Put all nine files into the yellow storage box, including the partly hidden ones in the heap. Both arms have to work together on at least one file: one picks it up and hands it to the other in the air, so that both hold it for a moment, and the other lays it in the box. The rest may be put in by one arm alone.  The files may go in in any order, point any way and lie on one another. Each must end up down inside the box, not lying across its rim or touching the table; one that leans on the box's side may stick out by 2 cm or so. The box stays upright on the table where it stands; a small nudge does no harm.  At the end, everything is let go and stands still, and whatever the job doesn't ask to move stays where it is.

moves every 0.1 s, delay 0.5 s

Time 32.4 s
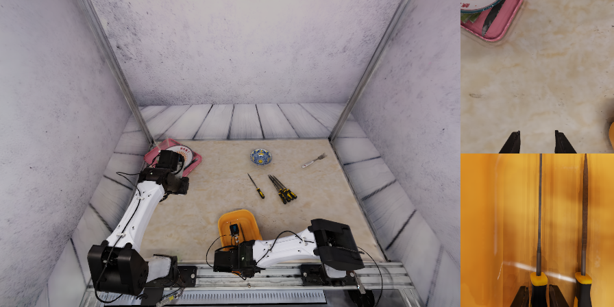C549 R510720302490593536597500525021 L449678353504590543599501489028

R499472499
R499453499
R502442500
R514445512499498497500
R526452524498496495500
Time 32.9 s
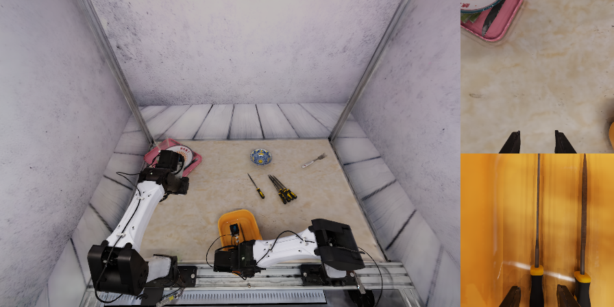C549 R510719302490593536597500525028 L449678353504590543599501489028

R535471533497495492500
R535484537497495492500
R529494534497493493500
R526501532496492494500
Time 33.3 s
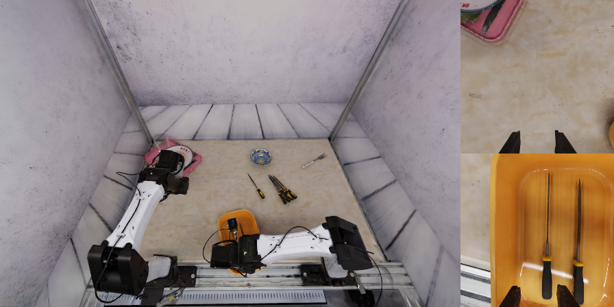C549 R507704302485592536596506526028 L449678353504590543599501489028

R526505533496492495500
R526506533496492496500
R523507533496492497500
R520506534497491498500
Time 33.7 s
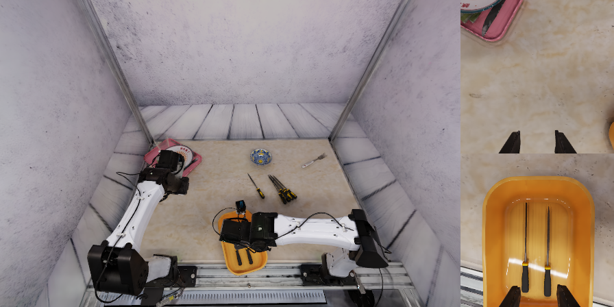C549 R515691313487593534597504526028 L449678353504590543599501489028

R518507534497491499500
R518508535497491499500
R518509535497491499500
R517509535497491500500
